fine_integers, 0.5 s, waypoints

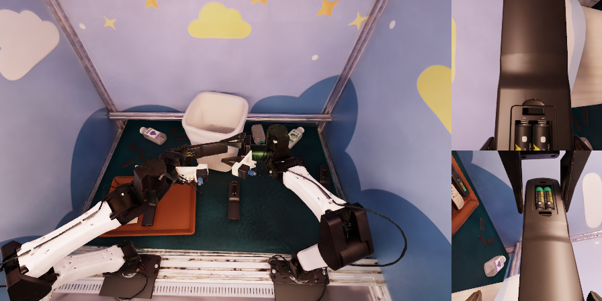R 314 -28 321, 8 99 -9, 30 6 95, 72. L 288 98 335, 91 -35 -23, -26 -6 -96, 50. Camera -123 -55 895, 61 3 -79, 4 -100 -1
31372,-2813,32127,-4223,-21731,-20194,7189,28801,9798,33542,-12913,16107,-14130,4951

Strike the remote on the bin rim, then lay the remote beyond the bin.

33056,-936,32809,-4348,-21659,-20762,6808,28854,9846,33293,-12915,16172,-14051,688
